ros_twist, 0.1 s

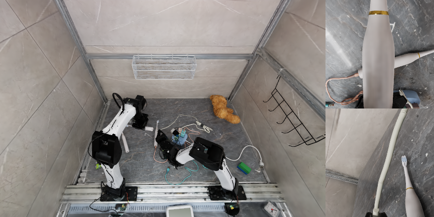R 351 77 86, 95 27 -13, 0 -42 -91, 9. L 342 179 158, 4 -17 -98, 93 -35 10, 24. Camera -121 67 886, 65 -1 -76, -1 -100 1

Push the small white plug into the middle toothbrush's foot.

right_twist: {linear: {x: 0.004, y: -0.002, z: 0.003}, angular: {x: -0.01, y: -0.02, z: -0.05}}
right_gripper: {position: 0.000}
left_twist: {linear: {x: 0.000, y: 0.000, z: 0.000}, angular: {x: 0.00, y: 0.00, z: 0.00}}
left_gripper: {position: 0.000}
